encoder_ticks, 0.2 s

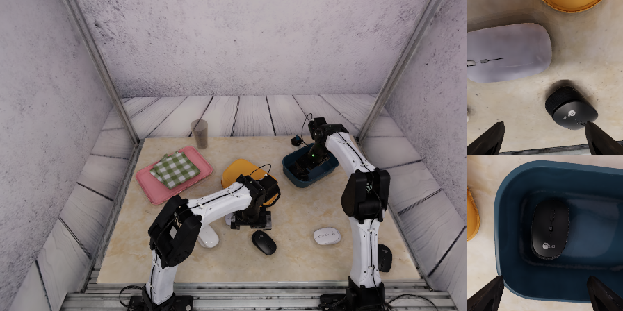R joints 7 132 123 -72 -5 -30, 488 -237 99, 17 9 -98, 59 -81 3, 84. L joints -50 112 88 -64 3 -47, 238 8 72, -1 -6 -100, -5 -100 6, 83. Camera -131 65 885, 66 1 -75, 0 -100 -1
2132,3547,3453,1232,1992,1710,84,1482,3326,3053,1321,2077,1508,83

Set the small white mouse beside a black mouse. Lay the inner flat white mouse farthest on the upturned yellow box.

2126,3421,3283,1256,1986,1573,86,1521,3278,3021,1387,2138,1724,83
